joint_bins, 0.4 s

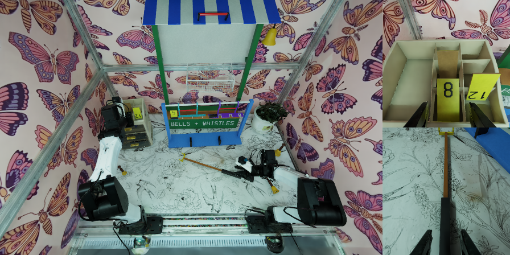R joints -2 81 28 -15 -50 -62, 251 -186 69, 28 76 -59, 94 -34 1, 30. L joints 13 86 76 -17 3 4, 459 406 302, 88 15 -46, 16 -99 -2, 45. Camera -115 62 903, 63 0 -78, -1 -100 -1

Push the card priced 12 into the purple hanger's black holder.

128 128 128 128 128 128 86 108 142 162 104 117 120 130
